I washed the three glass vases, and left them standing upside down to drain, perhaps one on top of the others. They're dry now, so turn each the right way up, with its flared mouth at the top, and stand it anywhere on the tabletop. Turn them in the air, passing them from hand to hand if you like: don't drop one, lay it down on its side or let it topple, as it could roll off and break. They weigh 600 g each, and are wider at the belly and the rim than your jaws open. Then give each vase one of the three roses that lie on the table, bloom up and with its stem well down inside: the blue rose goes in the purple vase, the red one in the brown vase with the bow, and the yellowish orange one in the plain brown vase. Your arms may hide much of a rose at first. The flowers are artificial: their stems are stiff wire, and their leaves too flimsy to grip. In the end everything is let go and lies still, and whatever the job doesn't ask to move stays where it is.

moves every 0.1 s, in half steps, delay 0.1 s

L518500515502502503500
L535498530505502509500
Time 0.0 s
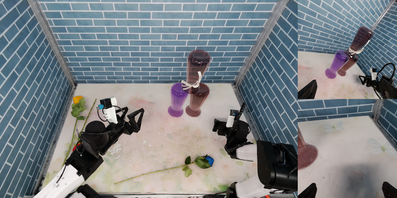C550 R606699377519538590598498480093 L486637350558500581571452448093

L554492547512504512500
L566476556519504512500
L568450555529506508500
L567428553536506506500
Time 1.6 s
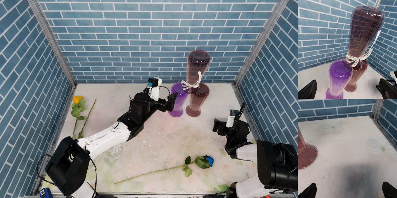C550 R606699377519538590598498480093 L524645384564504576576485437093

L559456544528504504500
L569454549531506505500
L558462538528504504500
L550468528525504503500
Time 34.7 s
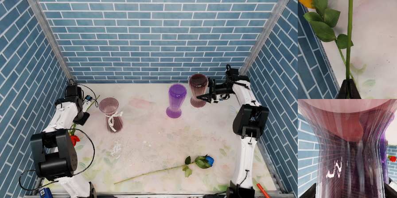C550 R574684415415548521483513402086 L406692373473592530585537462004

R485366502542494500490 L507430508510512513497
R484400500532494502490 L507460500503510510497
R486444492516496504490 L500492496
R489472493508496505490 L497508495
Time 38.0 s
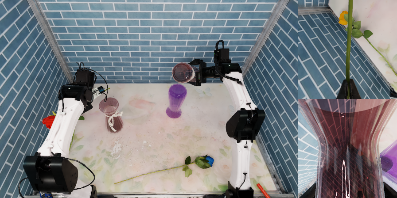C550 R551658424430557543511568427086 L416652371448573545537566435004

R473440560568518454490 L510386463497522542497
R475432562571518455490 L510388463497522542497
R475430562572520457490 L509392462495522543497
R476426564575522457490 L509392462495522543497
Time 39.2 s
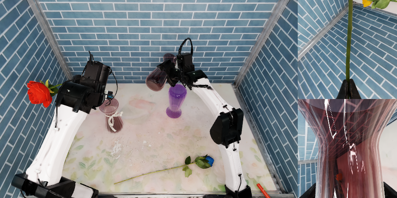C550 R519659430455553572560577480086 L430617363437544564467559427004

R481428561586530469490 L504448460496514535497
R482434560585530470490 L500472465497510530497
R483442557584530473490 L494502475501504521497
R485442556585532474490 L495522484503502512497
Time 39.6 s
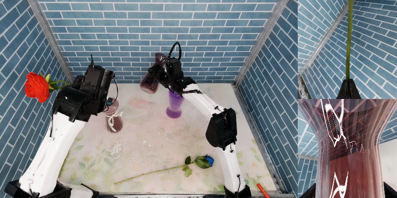C550 R509661430459543581574567502086 L432614358436537567452549427004

R486454555585532474490 L496532493506500506497
R487468552583534475490 L497532495510498501497
R489484547579534476490 L498534497513498499497
R490488541578536478490 L498538497512498497497
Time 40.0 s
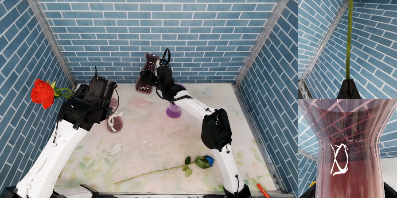C550 R500663430461529587583553519086 L431623358435537567450545426004

R495484534579536480490 L499540498512498497497
R498476527580536482490 L501542502514498496497
R501472521581536484490 L507544508514498496497
R505470516583536487490 L510544513512498497497
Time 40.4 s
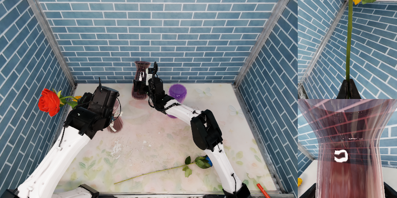C550 R488675430462514591590527534086 L432635358435536567450546427004

R511474510581536491490 L517540525505498504497
R515482505577536493490 L525538534496498509497
R525488503569536498490 L530536542488496514497
R533488504563536504490 L535536547484496517497
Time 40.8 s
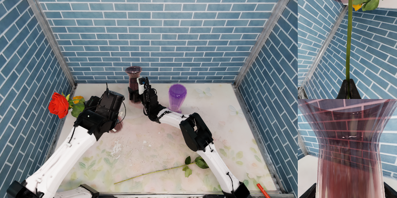C550 R480686427459499591591503541086 L436644364434537566447540425004

R545472508553536515490 L530528542487496517497
R552454513547536523490 L527520537489496516497
R559464516536536525490 L522518529492496514497
R560472518529536525490 L516516523496496512497
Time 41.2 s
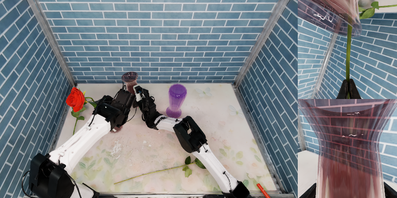C550 R478690425458489590591494541086 L441653371432538562444527422004

R560476518524534525490 L510508513498496508497
R559482516519534524490 L505502509501496506497
R559486516516534523490 L505500509503496505497
R559490516516534523490 L504498507505496504497
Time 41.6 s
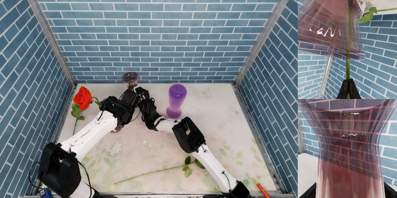C550 R478691426459484590591494540086 L443659374430539559443519420004

R557490517515532521490 L504496507507496503497
R557494517515532521490 L503496505507496503497
R559496516512532521490 L503498505507496503497
R558500514511532519490 L503500505505496501497
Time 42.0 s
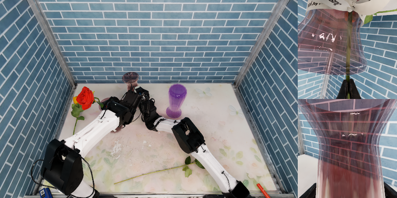C550 R478691426460482590592494540086 L444661375429539559443517420004

R558502514511532519490 L503502505505496501497
R558502514511532519490 L501498502505496501497
R558502514511532519490 L500494500505496501497
R557502517510532517490 L499490498505498501497
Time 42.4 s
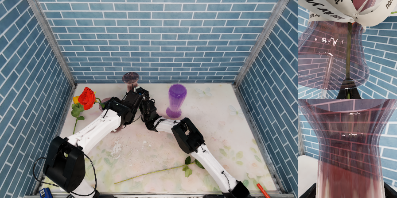C550 R478691426460481590592494540086 L445663375429539558443517419004

R557502517509532518490 L499490498507498503497
R554500516508530516490 L499490498507498503497
R550500514506528513490 L498490497504498502497
R545498513503526510490 L498492497
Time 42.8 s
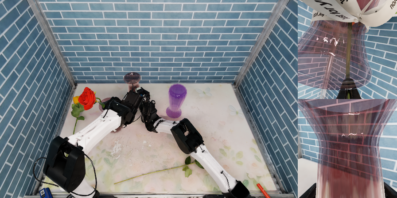C550 R480691426464476590593497537086 L445662376429538559443518420004

R537498510500522507490 L497494495
R530496510500518504490 L498494497
R520496506499512503490 L498496497
R511496503501506502490 L498498497
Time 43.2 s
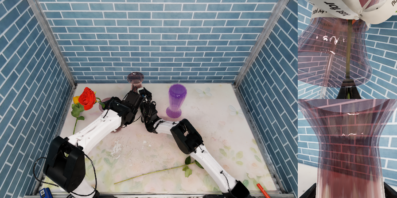C550 R484691427473475593596500528086 L445662375428537559444518420004

R504496500
hold
R496496498
R496496498
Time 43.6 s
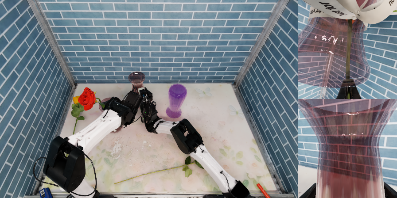C550 R485692427475475593597500526086 L445662375428537559444518419004

R496496498
R497496499
R497496499
R499496498
R499496498
hold
R497496499
R497496499
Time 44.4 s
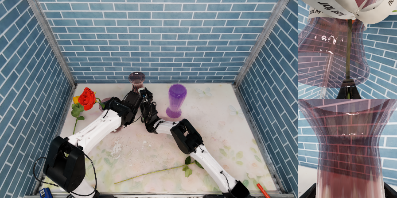C550 R485692427475474593597500526086 L445662375428537559444518419004

R497498499500500500514 L500496500502500499540
R497498499500500500508 L500498500502500499540
R497498499500500500507 L501498502502500499535
R496514505492500495500 L501500502500500500510
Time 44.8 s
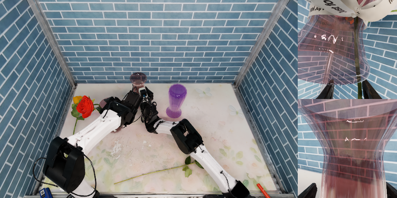C550 R486688426475469592596502527092 L445662375428537559444519419047

R495526508489500493500 L501502502500500500505
R495528508488500491500
R495526508488500491500
R497524507489500493500
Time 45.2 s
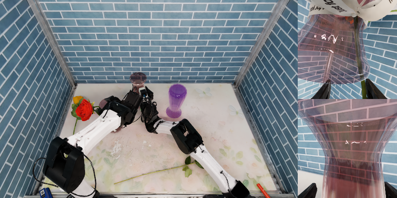C550 R486689426475471592596501527092 L445662375428537559444519419052

R498516504492500495500
R499508503
R501498497 L509500495
R502494492497500499500 L516498488
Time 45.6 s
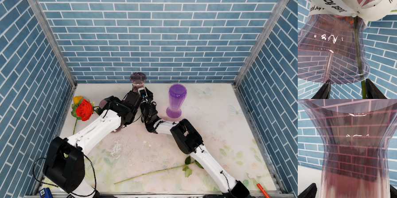C550 R485691427474474593596499526092 L445662375428537559444519419052

R506490482496500500500 L527498479
R510486478 L532496471
R515484470496502500500 L535496465
R516482460494502501500 L536500459496496505500
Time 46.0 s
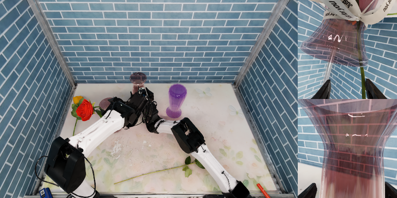C550 R486691425474478594596498527092 L450660372430537561443522421052

R518482445492500502500 L537498452496498505500
R519476435493502504500 L535494446497498507500
R523472423493502504500 L526488435499506503500
R529474417491504505500 L518482429501512502500
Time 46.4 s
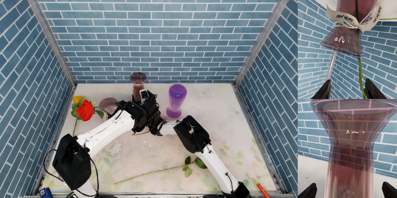C550 R489689416472487595596495528092 L460659365432538563441524423052

R525478438495504508500 L503484442501512502500
R535486442496516509500 L493480441501514502500
R546498442496528509500 L492484444501516502500
R553512440494532506500 L495492449499516503500
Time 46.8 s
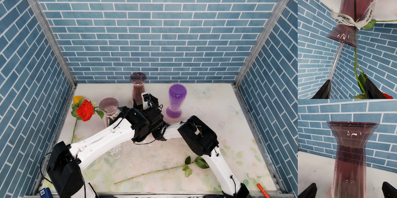C550 R493687406475492596597496525092 L462655356440538570436529429052

R559510439497540507500 L500492446499520503500
R570506441498546508500 L499492444501522502500
R564504454501542509500 L496496455500518504500
R571506455501546509500 L495494456500520504500
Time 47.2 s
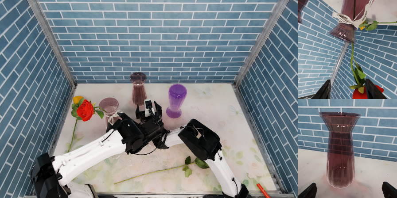C550 R500689396491495599599495509092 L464652347451538578429535439052

R581510453501550509500 L495494454502522503500
R569512460501542509500 L494500464500518507500
R577512461501544509500 L495500480498510508500
R584512461502550508500 L492506495497502511500
